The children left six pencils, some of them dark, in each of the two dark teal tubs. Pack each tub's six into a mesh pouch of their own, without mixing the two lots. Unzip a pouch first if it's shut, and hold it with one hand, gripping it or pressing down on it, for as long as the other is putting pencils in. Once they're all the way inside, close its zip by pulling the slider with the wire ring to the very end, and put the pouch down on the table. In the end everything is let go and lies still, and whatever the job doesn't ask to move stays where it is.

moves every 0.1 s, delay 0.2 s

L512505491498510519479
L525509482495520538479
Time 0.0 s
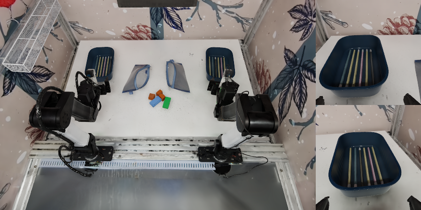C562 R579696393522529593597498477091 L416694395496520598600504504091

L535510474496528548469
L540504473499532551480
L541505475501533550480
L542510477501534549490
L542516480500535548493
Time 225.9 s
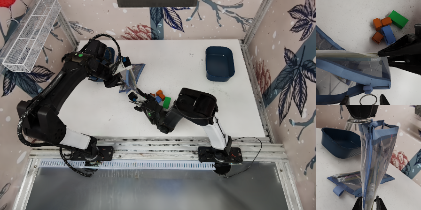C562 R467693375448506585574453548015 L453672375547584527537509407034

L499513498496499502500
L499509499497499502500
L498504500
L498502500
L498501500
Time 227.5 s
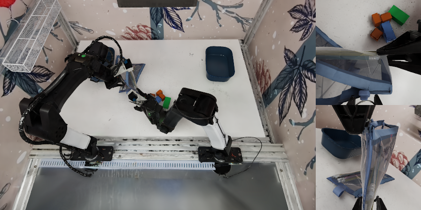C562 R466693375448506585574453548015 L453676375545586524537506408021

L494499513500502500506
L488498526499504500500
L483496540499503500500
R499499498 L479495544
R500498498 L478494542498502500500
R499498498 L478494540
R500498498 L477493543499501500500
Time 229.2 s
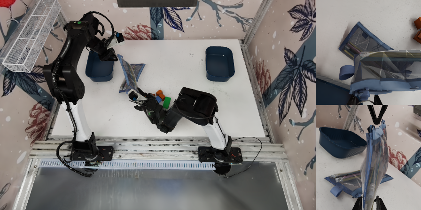C562 R467693376449506586574453547015 L441674412545587522536505407021

L495497504
L495497504
L495498504
L495498504
L495499505
L496499505502499501500
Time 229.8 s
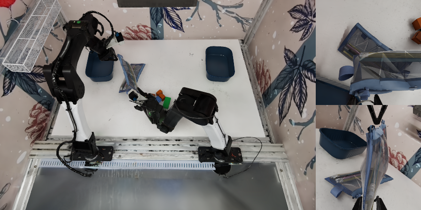C562 R467693376449505586574453547015 L441674412546586521536503407021

L496499505503499501500
L496499505503499501500
L496499505503499501500
L496499505503499501500
L497499505503499502500
L497499505503499502500
L497499505503499502500
L497499505503499501500
L497498504503499501500
L497498505503499501500
L497497505503499501500
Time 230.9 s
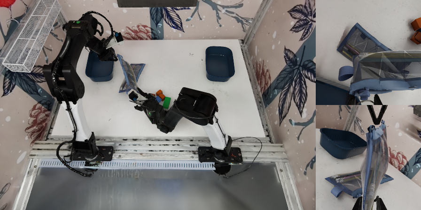C562 R467693375449506586574453548015 L441674412547586520536502407021

L497497505503499501500
L497497505503499501500
L498498499501499501516
L499499493500500501516
L497494487498500501510
R500498503 L498486480496502501500
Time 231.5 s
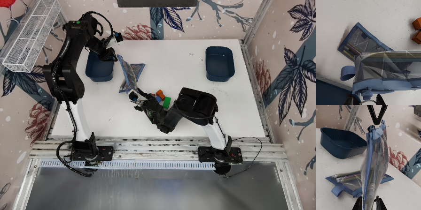C562 R467693375448506585574452548015 L440674412547586521536503407031

R500496504 L494470483501504501500
R501497504 L490457485504505501500
R520494510505503491490 L477457472505505500500
R541495515510505479490 L464464458503504500500
R564501521511508470490 L452473446
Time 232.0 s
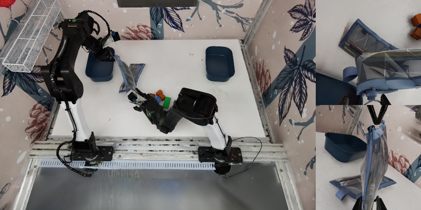C562 R465691374445503584573453550015 L437670411547586520535503406036

R583505533511514468490 L442477445503500504500
R598517545509522467490 L438482455504496506500
R585515538509517467490 L464489454498499502500
R566507527510509469490 L505498463493506497500
R559505522509505470490 L523502470491508494500
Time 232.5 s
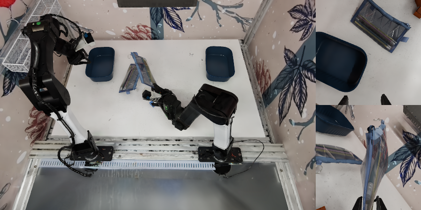C562 R492691381457511590557426536015 L410661399541585532542514411037

R558511522507504470490 L528503473490507493500
R558517521505504469490 L529501474490506492500
R550522519503503471490 L529499475490506492500
R543524518501502474490 L529498475491505492500
R531527515500500480490 L526498476491504492500
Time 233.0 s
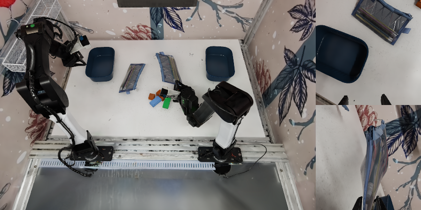C562 R522698390477520595529408526015 L407661397539586532540516410037

R522529512499500485490 L522498479492503493500
R510530506498498491490 L514498484493502494500
R502529502498496494490 L509501488494501495500
R498516502500496498490 L505501492496500497500
R497504503502497500490 L502501496
